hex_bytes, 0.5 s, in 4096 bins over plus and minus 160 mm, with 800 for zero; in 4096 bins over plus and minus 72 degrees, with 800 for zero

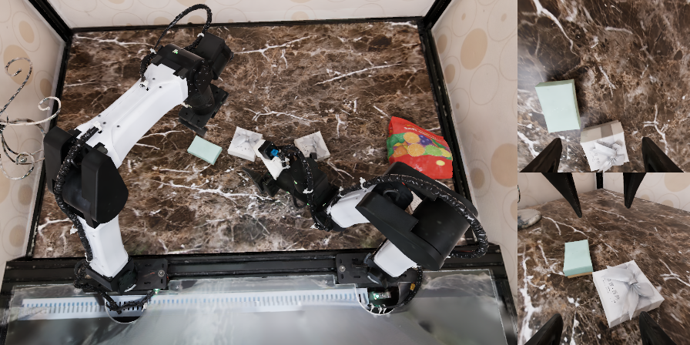R -18 738 265, -74 35 58, 62 2 78, 70. L -137 695 365, -3 99 14, 51 -11 85, 71. Camera 811, -1 95 30, 100 1 0

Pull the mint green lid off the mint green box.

7F47D482680E8017F74487CF8117FD80D7DD7E9429
